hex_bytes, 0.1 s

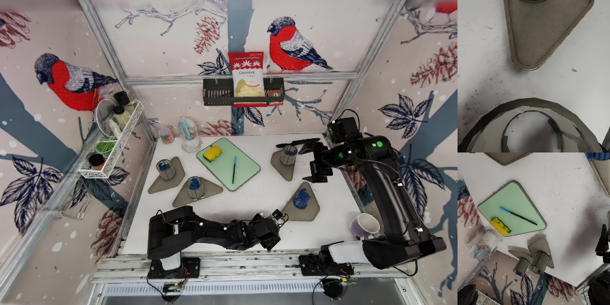R 265 558 405, -41 83 38, 4 44 -90, 88. L 160 823 265, 56 72 41, 59 0 -81, 77. Camera 880, -2 76 65, 100 2 0

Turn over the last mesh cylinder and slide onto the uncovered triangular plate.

8008008008008008000028A47F87907EB85D729362
